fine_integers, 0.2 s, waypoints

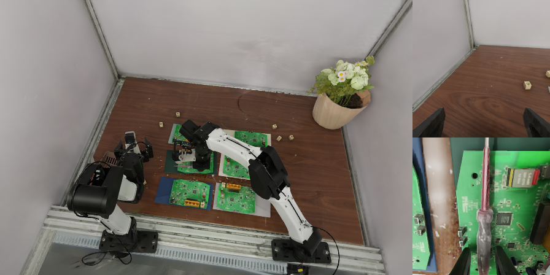R 302 69 24, -1 7 -100, 100 3 -1, 29. L 357 343 101, 94 29 -18, 28 -96 -7, 91. Camera -149 36 959, 54 2 -84, 5 -100 2
30237,6921,2401,-21455,-22156,-574,2870,35690,34263,10108,-22365,-2480,-18370,9140

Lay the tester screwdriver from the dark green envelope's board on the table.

30234,6918,2401,-21455,-22156,-571,680,35693,34265,10124,-22359,-2483,-18378,9140
